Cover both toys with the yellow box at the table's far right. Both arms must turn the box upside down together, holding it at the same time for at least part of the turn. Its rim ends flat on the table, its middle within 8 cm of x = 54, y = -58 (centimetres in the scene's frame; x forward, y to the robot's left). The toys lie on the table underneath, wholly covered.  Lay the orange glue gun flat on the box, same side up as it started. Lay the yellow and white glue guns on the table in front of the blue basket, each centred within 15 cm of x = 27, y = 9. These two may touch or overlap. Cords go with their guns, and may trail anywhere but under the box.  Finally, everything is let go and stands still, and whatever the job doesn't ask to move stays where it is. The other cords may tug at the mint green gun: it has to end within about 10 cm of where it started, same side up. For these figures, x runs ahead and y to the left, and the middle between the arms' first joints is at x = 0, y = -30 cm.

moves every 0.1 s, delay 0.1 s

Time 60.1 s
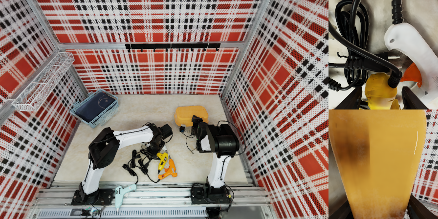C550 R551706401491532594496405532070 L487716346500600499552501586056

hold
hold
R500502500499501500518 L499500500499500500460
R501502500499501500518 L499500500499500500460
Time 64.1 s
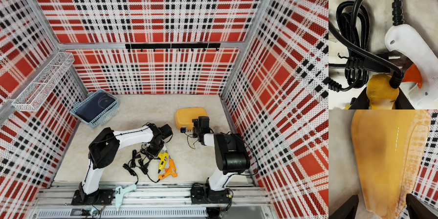C550 R552708392494566575494425565060 L487716346499600499552501585032

R501480469490500500500 L490454493498523502490
R499473460488500500500 L495440497501527498490
R496471454486500499500 L499430502503529494490
R488481452484499500500 L497435503505528492490
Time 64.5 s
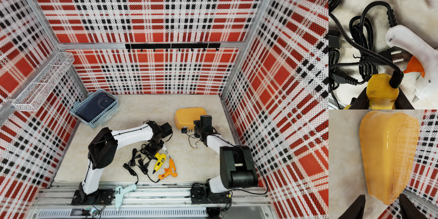C550 R552698385495569572493427568050 L484709344495600496568506573032

R480491452483498500500 L495443504505527492490
R479501457483498500500 L493456503504523493490
R478509457481498500500 L490465505504521493490
R476510459481498500500 L489468507505521493490
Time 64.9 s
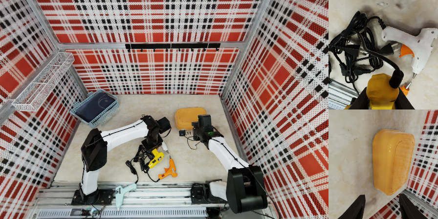C550 R546690373492575565489434575050 L483698344498600498583503556032

R474510460482497500500 L488469507505521492490
R473509459482497500500 L484474505504522493490
R474508459483497500500 L481480504504522494490
R475507459483498500500 L479485503504522495490
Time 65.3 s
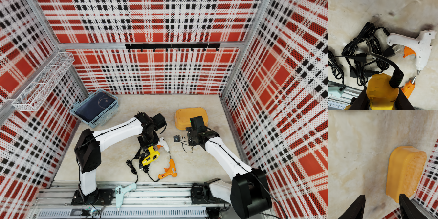C550 R536691363488584552484446583050 L478694346501600500592500540032

R475507459483498500500 L478488503503522495490
R475507458482498500500 L476490503503522495490
R476508459482497500500 L475492504503522495490
R476509458482497500500 L475493503503522496490
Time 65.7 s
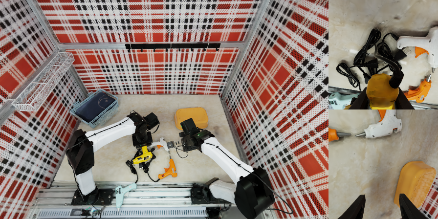C550 R526691352484590540478457587050 L469694347501600499598499522032

R475511457481497500500 L474495502503522497490
R474511456480496500500 L474498502502522498490
R474510456480496500500 L472500501502523498490
R474510455480496499500 L472499502502523498490
